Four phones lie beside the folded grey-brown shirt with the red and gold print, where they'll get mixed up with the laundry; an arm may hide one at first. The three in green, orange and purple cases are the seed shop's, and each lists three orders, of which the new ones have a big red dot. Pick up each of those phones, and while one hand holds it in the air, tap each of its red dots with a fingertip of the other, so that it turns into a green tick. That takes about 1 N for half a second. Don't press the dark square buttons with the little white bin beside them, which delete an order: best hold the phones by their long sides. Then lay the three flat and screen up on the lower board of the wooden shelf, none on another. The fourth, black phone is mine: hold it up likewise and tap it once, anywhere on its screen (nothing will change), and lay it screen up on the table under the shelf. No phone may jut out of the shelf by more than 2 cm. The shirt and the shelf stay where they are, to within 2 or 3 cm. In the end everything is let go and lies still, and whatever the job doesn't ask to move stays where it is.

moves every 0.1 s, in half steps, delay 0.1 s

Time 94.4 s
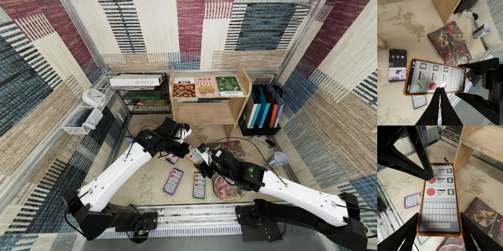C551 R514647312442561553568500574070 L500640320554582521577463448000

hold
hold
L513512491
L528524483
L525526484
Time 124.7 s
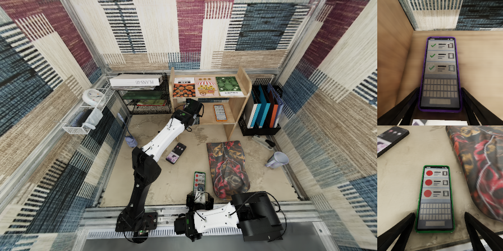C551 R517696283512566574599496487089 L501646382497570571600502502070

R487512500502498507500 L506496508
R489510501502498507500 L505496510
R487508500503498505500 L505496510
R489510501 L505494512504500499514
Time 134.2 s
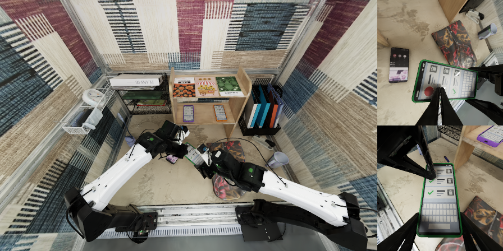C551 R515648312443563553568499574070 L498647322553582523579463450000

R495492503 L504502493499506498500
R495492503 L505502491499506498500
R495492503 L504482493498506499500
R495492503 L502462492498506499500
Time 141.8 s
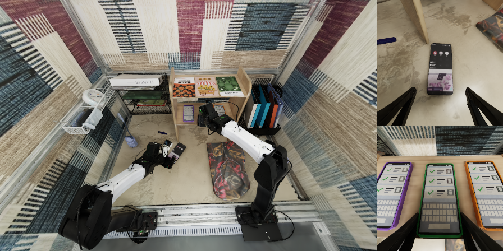C551 R528645381498564577600501502070 L470684336538574556585496447089

R502510509 L498506499507500506500
R503508503 L498508499505500506500
R502508499 L498506499505500506500
R503506497
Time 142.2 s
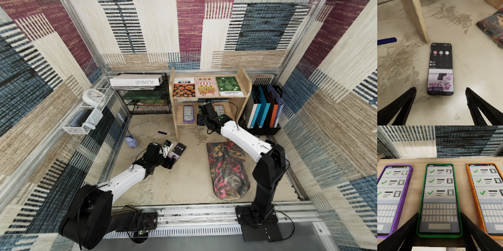C551 R528646382498563577600501502070 L470685336537574556585498447089

R503506497
R504506495
R504508495
R504506495
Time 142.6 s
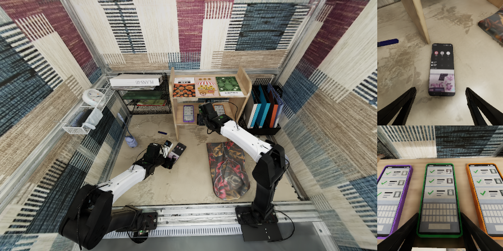C551 R528646383498563577600501502070 L470685336536573558585500447089

R504506495
R503506497
R503506497
R501506496
R501506496
R501506496
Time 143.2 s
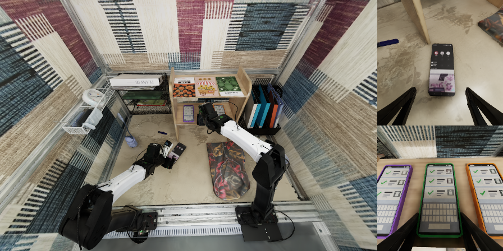C551 R528646382498564577600501502070 L470685336536573558585500447089

R501506496
R501506496
R501506496
R501506496
R501506496
R501506496
R501506496
R501500496 L501516496501502498500
R501494498 L501534496503502497500
R501492498 L503548497506502495500
R501494498 L506552502506504495500
R499494502 L509536511508502494500
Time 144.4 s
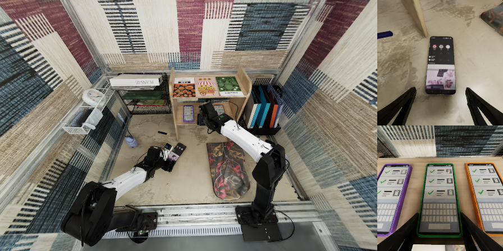C551 R528645382498565576600500502070 L469692333536574556585499447089

R497494503 L510518517512502495500
R497494503502500501514 L508506521512502495500
R497494503 L508506517510502495500
R496488505504500501511 L506506514507502496500
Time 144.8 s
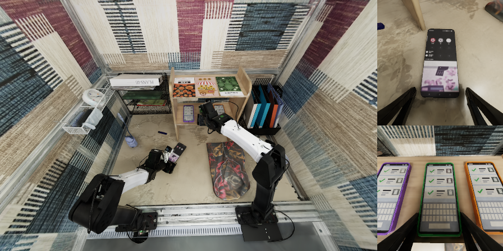C551 R529646381500566575600499501082 L470697334537573558585499447089

R493480508 L505510510505502497500
R494472492 L504508507
R495466476505500504500 L504508507
R496462449505500504500 L503510505
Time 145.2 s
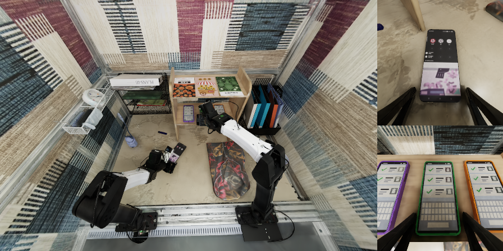C551 R529646381500566575600499501082 L470699335538572559584500446089

R500458423505500504500 L501514504
R498458420507498504500 L502514501
R497456418505494506500 L501514498
R498458420504490507500 L501514496
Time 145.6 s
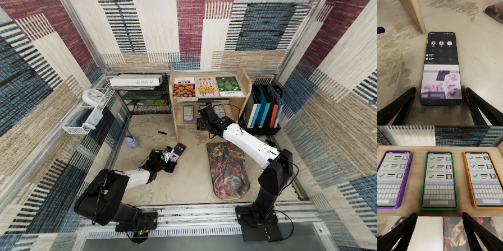C551 R529645371500568573600498502082 L470699336538570560584500446089

R502462442504492507500 L499514496
R497466447502484509500 L499514496
R491468454499474512500 L499514496
R486480448492466512460 L500514494
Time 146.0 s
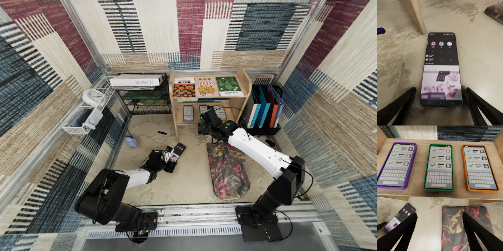C551 R530643362496570571600498507082 L470699336538569561584501446089

R483482445490460512460 L500514492
R480480446490458514460 L500514492494502500468
R480486446488458511460 L498512491494500500468
R482488447488458511466 L496512491494500500481
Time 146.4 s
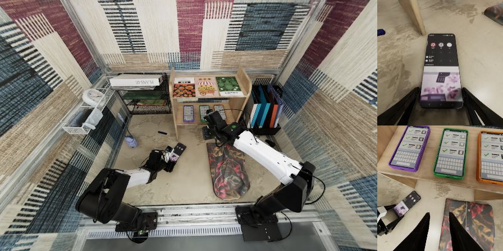C551 R528644353482576562597503525013 L471699336539569561584501446071

R480492446488456511488 L499512489494500500486
R479494444488456513500 L499512489494500500486
R479492444488456513500 L499510489494500500486
R479492444488456513500 L499502489494500500490
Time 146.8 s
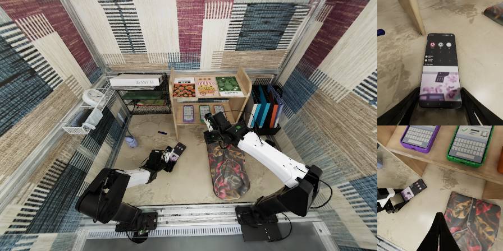C551 R527647346470582549591509540000 L471699336539569561584501446071

R479492444490454514500 L499492489494500500490
R479494442490454514500 L499472489494500500490
R479492442490454514500 L496450491494500500490
R478490448490458514500 L500424492496506501490
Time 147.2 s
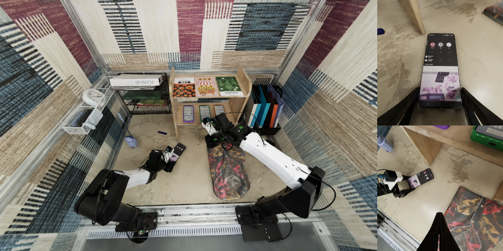C551 R526649339461585535582515555000 L470698335539571559584500446071

R477488452492460514500 L507400498501510498490
R479488456494464515500 L513384506507514496490
R476490460494466513500 L529378502515518492490
R475494464492466512500 L542382491517522492490
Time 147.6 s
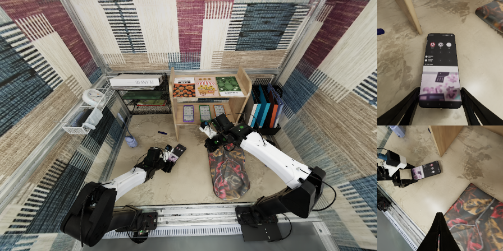C551 R524650333455586523574521564000 L471690332540575553582497442071

R475496466492468512500 L550392479517522492490
R470498468492468512500 L563402470517524490490
R467496472492468514500 L570406466520524489490
R466494475494468515500 L572410469520522489490
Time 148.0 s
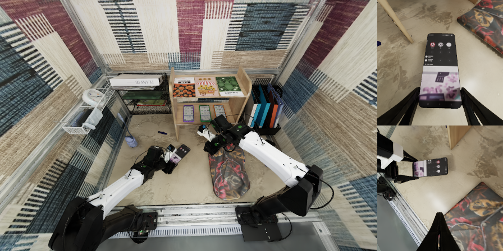C551 R523653329452587512565526571000 L477682325546574548575497434071

R461490478494468515500 L571410471520518487490
R460490480494470515500 L562410481520514487490
R461488482496472515500 L553410488521508485490
R463488483496476513500 L546412499523504486490
